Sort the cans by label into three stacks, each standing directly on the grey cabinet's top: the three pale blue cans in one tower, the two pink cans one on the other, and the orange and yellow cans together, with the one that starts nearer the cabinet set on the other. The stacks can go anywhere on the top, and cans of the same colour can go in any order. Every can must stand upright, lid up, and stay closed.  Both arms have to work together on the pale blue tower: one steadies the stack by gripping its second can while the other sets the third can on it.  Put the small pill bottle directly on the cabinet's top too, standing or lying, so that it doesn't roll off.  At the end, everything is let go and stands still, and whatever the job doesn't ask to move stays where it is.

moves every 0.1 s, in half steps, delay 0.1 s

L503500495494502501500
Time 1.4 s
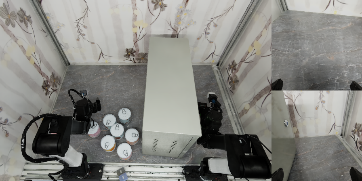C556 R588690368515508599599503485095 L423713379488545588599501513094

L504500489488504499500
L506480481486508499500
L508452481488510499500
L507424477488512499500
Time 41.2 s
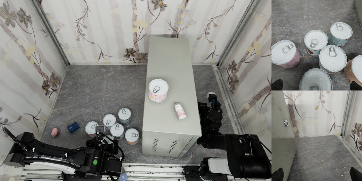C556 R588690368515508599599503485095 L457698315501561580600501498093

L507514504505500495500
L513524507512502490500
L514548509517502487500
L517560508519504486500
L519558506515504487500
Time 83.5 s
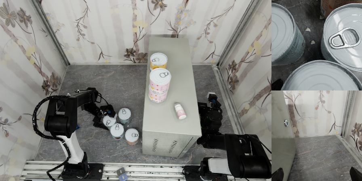C556 R588690368515508599599503485095 L458725347559578479463503407093

L505506485492498500500
L505504487494498501500
L504502493
L501502494
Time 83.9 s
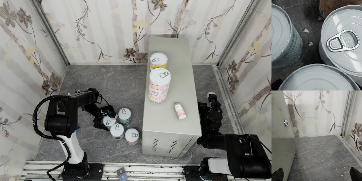C556 R588690368515508599599503485095 L459725345559578477464500407093

hold
hold
hold
L500500500500502498465
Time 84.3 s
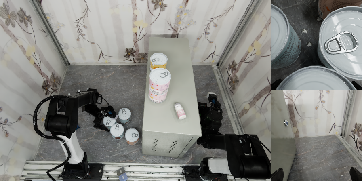C556 R588690368515508599599503485095 L459725344559577477464499407093

L500500500500502498465
L500500500500500500481
L500500500500500500485
L500500500500500500485
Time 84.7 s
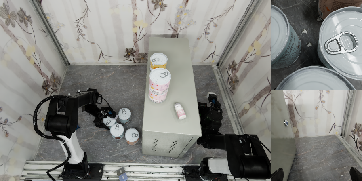C556 R588690368515508599599503485095 L459725344559577477464499407074

L500500500500500500485
L498484498498500500490
L495468495494498499490
L495448497494494499490
L494430499494492499490
L496412499496486499490
L495398497498480498490
